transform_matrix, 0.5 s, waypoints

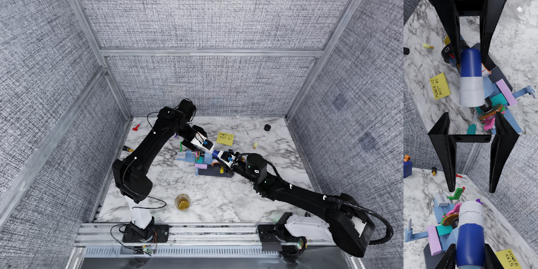R 279 -25 218, 63 75 -19, 74 -52 42, 29. L 311 46 256, 2 -58 -81, -73 55 -41, 49. Camera -132 55 878, 63 0 -78, 0 -100 0
right matrix: -0.219 0.743 0.632 0.279 0.407 -0.519 0.751 -0.025 0.887 0.422 -0.188 0.218; gripper: 0.029
left matrix: -0.682 -0.732 0.018 0.311 -0.601 0.545 -0.585 0.046 0.418 -0.409 -0.811 0.256; gripper: 0.049

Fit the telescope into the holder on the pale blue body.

right matrix: -0.219 0.743 0.632 0.279 0.407 -0.519 0.751 -0.025 0.887 0.422 -0.189 0.218; gripper: 0.017
left matrix: -0.672 -0.740 0.032 0.312 -0.607 0.526 -0.595 0.026 0.423 -0.420 -0.803 0.223; gripper: 0.050
